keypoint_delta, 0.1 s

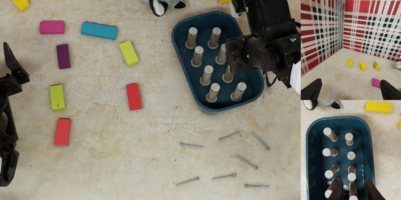R 185 725 389, -12 87 48, 97 -1 26, 34. L -343 703 367, -33 2 95, 94 -8 33, 90. Camera 853, 0 93 36, 100 0 0

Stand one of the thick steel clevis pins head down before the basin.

R499504499503502496495503493
